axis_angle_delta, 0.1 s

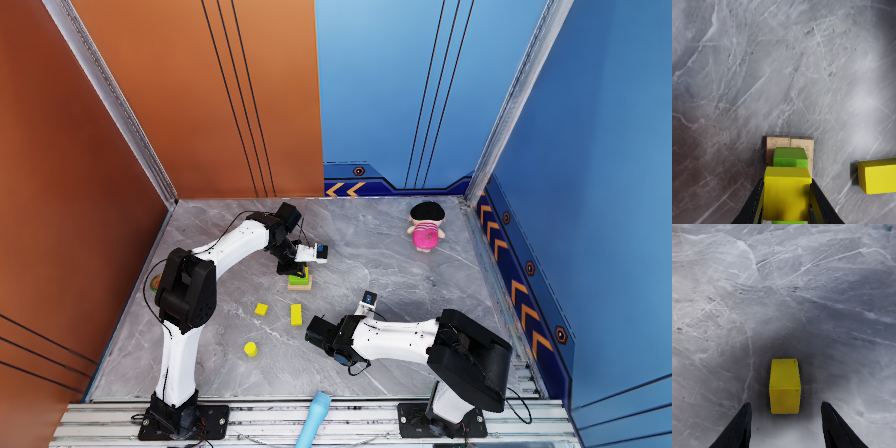R 211 -132 59, 59 -26 -77, -40 -92 1, 53. L 386 45 74, 1 -35 -94, -100 3 -3, 30. Camera -129 -65 899, 65 0 -76, -1 -100 -1

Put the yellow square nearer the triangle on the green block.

right gripper: 5.4
left position: -0.3 -0.1 -0.9; rotation: 0.40 0.79 -0.47 0.9; gripper: 1.9
